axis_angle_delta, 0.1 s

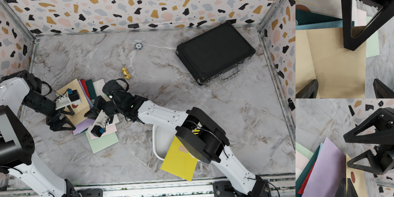R 303 258 68, -8 90 -43, 39 42 82, 1. L 290 321 58, -24 -55 -80, -85 -27 45, 79. Camera 51 38 828, 38 -2 -93, -5 -100 0

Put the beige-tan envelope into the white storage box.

right position: 0.2 -1.2 3.3; rotation: 0.10 -0.91 0.41 19.8; gripper: 0.0
left position: -0.4 1.8 4.1; rotation: 0.35 -0.94 -0.04 9.9; gripper: 8.6
